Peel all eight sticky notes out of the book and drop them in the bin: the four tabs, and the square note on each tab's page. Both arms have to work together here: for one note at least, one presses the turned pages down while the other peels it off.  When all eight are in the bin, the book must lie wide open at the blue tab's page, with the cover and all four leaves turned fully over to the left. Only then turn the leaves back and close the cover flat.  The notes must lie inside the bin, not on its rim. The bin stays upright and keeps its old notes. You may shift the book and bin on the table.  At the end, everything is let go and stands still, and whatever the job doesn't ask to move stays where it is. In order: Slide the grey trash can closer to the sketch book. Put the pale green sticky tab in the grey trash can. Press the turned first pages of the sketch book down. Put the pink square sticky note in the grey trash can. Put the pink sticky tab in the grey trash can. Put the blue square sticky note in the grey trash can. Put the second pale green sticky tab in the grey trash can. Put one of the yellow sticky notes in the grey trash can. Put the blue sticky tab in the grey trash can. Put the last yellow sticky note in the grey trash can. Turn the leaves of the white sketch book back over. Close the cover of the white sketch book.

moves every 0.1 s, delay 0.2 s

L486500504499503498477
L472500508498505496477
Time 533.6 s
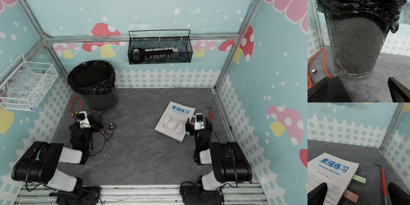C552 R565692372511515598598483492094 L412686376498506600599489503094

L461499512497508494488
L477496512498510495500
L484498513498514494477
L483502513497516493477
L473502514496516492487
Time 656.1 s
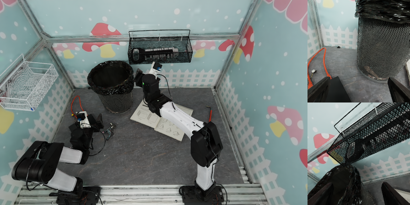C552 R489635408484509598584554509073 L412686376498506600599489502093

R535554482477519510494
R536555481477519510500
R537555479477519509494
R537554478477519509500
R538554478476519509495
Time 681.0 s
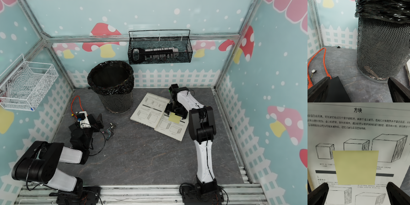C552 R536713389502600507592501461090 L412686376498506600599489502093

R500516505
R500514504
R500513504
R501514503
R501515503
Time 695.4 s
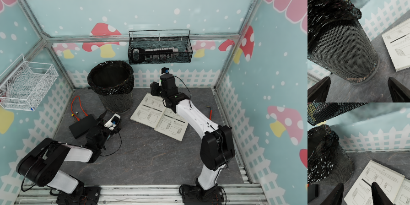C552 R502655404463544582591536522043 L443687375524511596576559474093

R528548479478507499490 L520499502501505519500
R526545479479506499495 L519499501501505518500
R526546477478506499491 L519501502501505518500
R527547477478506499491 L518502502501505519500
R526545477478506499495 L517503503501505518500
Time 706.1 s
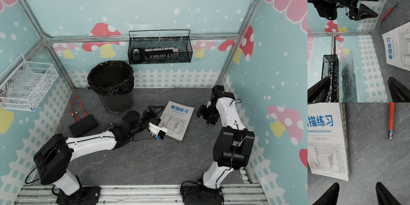C552 R569688366484597517587522456057 L509664362578517560487599490093

R500502501 L487493495
R500502500 L489494496
R500502501 L490496496
R500502501 L492498496
L493498496
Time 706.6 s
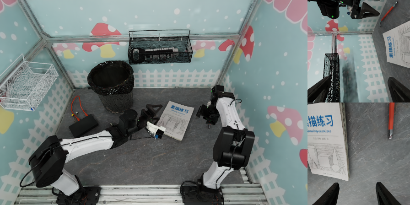C552 R569688366484597517587522456057 L507662362578518560486598489093

L493497496
L493497496
L493497497
L496500498
L498503499
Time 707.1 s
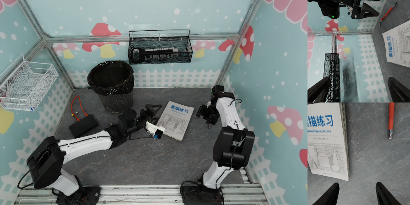C552 R569688366484597517587522456057 L506661361578518560486598489093

L500505499
L500503500
hold
hold
hold
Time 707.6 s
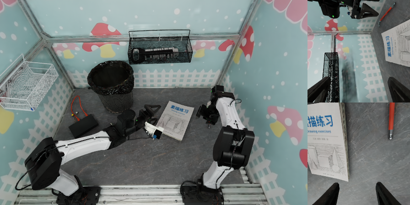C552 R569689366484597517587522456057 L505661361578519560486598487093

hold
hold
hold
hold
hold
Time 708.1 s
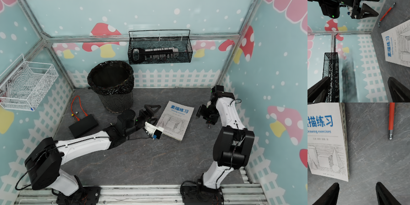C552 R569689366484597517587522456057 L505661361578519560486598487093

hold
hold
hold
hold
hold
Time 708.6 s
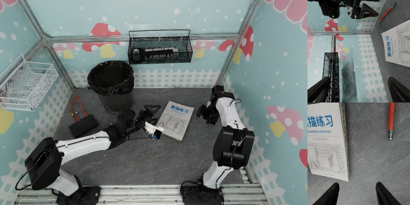C552 R569689366484597517587522456057 L505661361578519559486598487093

done
